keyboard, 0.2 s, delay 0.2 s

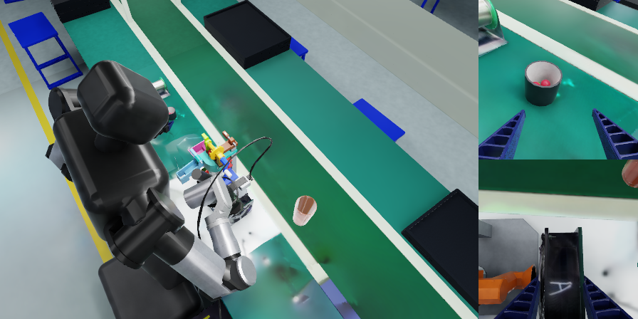R -1 1110 499, 39 87 30, 61 0 -79, 43. L -356 1179 971, 45 37 81, 89 -21 -40, 75. Camera 1228, 0 84 53, 100 0 0

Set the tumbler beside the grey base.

R> x19 L> a4 f5 w6 i4 j3
